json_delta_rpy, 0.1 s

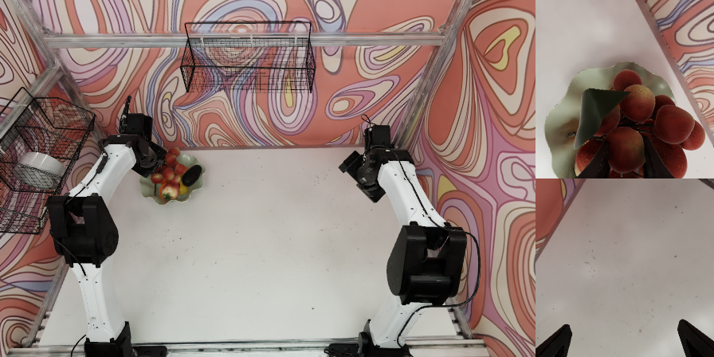R 437 -325 179, 48 -2 -88, -65 -68 -34, 95. L 543 313 146, 50 14 -85, 75 -55 36, 27. Camera -114 -57 883, 63 0 -78, -1 -100 -1

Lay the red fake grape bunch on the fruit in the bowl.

{"left": {"rotation": {"roll": 0.0, "pitch": -0.2, "yaw": 0.0}, "grip": 0.00}}
